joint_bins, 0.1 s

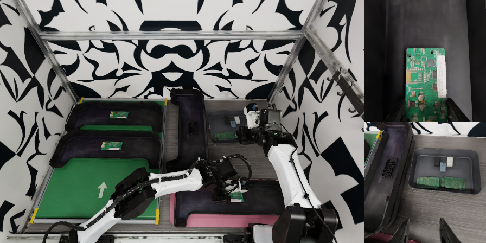R joints -5 78 66 -38 -13 -7, 374 -298 217, 65 17 -74, 16 -98 -9, 37. L joints -66 139 111 -34 12 20, 183 -236 27, -4 -48 -88, -100 2 4, 47. Camera -104 -43 911, 61 -1 -79, -1 -100 1

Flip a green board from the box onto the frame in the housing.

128 128 128 128 128 128 103 130 127 127 128 133 130 100
